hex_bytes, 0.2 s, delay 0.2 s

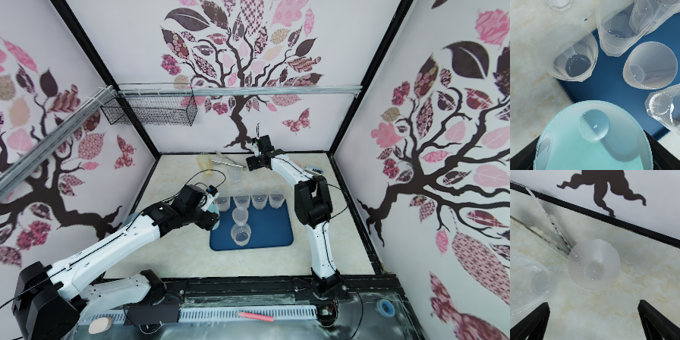R 8 664 613, -28 74 61, 91 1 41, 89. L -190 654 311, 28 85 44, 84 1 -54, 78. Camera 800, 0 77 64, 100 0 0

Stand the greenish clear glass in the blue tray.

80A8058257FF8098030017FF81584C7F67F37FE69D
